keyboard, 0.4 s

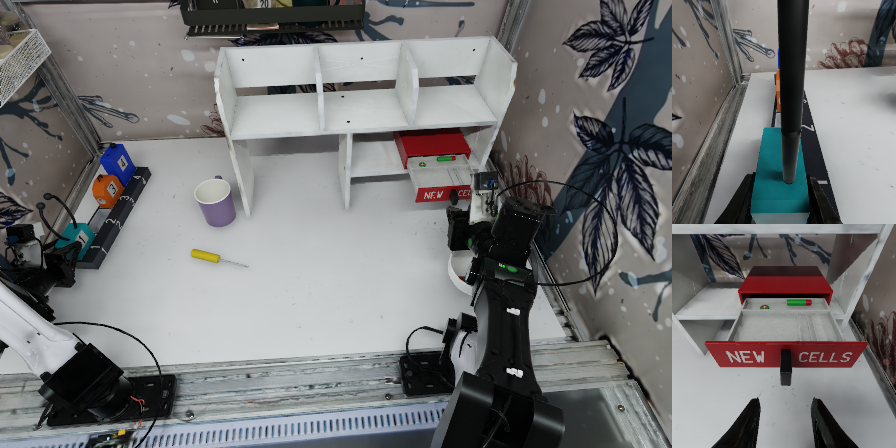R 245 559 511, -11 35 93, 99 1 11, 37. L -586 650 498, 4 19 98, 100 0 -4, 34. Camera 712, 0 76 65, 100 1 0

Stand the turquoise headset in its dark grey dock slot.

R> x1 L> f9 w1 x34
